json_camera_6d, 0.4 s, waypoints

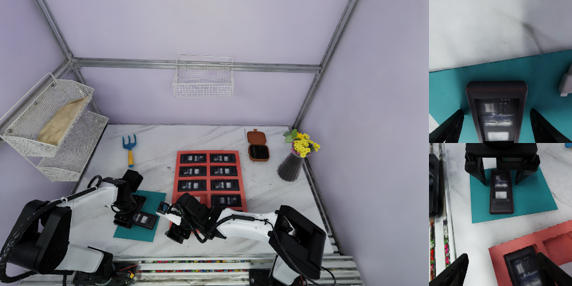R -158 300 758, -69 31 65, 27 -73 63, 80. L -331 305 835, -4 66 75, 26 -72 65, 80. Camera 862, 3 -65 -76
{"right": {"position": [-0.158, 0.300, 0.758], "rotation": [-0.670, -0.613, -0.419, 0.267, -0.725, 0.634], "gripper": 0.080}, "left": {"position": [-0.331, 0.305, 0.835], "rotation": [-0.965, -0.221, 0.141, 0.259, -0.716, 0.648], "gripper": 0.080}}

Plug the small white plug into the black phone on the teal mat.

{"right": {"position": [-0.159, 0.300, 0.758], "rotation": [-0.670, -0.612, -0.419, 0.266, -0.725, 0.635], "gripper": 0.080}, "left": {"position": [-0.329, 0.297, 0.829], "rotation": [-0.964, -0.221, 0.150, 0.265, -0.721, 0.640], "gripper": 0.080}}
